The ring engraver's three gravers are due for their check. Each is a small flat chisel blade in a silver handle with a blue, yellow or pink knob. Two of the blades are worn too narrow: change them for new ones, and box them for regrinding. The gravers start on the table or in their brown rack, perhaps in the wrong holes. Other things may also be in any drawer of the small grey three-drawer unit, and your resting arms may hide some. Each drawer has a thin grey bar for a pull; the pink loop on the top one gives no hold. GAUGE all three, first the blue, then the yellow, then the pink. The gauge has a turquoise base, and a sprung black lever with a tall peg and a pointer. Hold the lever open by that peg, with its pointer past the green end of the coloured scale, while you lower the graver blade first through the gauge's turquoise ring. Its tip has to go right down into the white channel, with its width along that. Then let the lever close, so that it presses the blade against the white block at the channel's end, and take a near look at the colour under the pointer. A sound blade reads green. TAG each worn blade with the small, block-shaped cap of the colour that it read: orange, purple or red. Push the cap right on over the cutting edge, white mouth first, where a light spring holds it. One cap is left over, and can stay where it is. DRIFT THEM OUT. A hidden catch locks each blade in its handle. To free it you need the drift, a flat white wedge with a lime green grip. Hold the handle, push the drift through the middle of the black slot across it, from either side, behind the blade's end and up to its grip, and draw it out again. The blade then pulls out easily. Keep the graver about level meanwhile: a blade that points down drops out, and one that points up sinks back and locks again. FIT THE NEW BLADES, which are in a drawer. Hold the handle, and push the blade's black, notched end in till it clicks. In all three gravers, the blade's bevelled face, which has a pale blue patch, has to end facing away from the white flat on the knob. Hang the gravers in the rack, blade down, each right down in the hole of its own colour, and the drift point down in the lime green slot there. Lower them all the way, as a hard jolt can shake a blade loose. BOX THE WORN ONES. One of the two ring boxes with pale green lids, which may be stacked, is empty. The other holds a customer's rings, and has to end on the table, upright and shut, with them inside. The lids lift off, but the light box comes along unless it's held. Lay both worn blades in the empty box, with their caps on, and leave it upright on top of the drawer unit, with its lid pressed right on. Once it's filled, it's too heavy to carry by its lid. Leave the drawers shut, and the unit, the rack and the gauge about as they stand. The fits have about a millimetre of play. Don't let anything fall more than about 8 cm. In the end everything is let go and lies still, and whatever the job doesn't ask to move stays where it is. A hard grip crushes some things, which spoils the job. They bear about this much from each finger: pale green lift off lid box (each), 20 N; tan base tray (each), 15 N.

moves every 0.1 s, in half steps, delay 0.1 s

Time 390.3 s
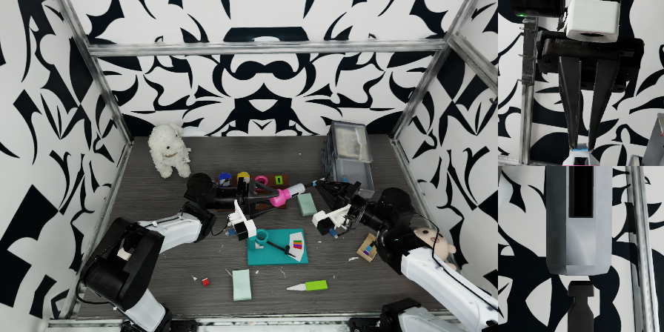C551 R549657359425507566498400508012 L521656347599493493506599489040

R494502501
R493502499498498499490
R493504499
R494502501498498499490
R494502501
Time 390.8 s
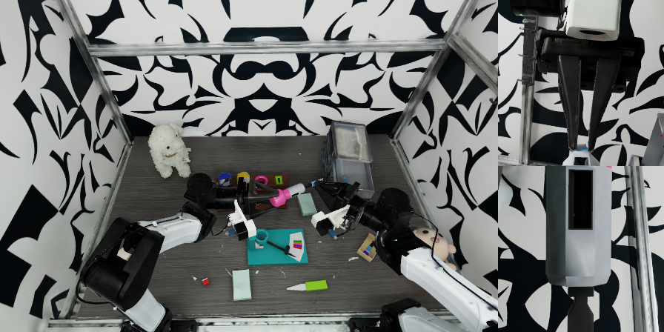C551 R548657359424507565498400508012 L521656347599493493506599489040

R490504500
R486504499
R482502496498496499490
R482502496
R482502496
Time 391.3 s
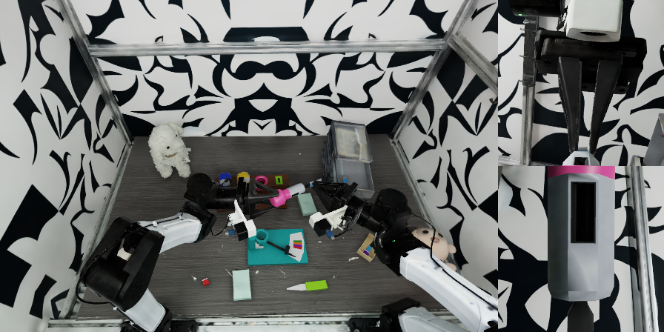C551 R546657358424507565498400508012 L521656347599493492506599490040

R484502498
R484502498
R486502499
R488502499
R487502497
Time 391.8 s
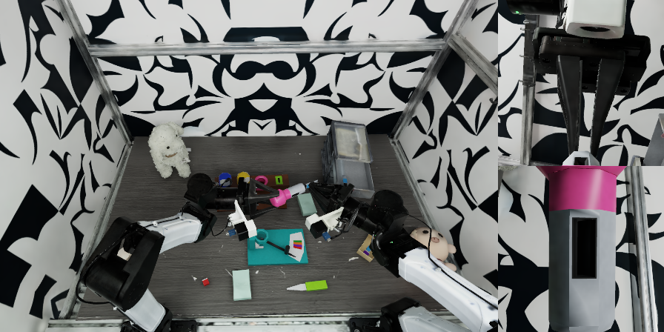C551 R544658358424507565497400508012 L522656347599493493506599490040

R485502493
R483502492497494500490
R482502491497492500490
R480502490497492500490
R477502487497492500490
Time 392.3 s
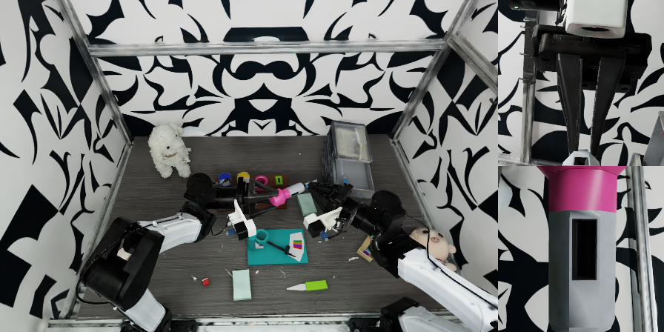C551 R543658358426507567497400508012 L521656347600493493506599489040

R475502486497492500490
R474502485497490500490
R471502482497488500490
R472502481497486500490 L502500497
R474502482497486500490 L504500495
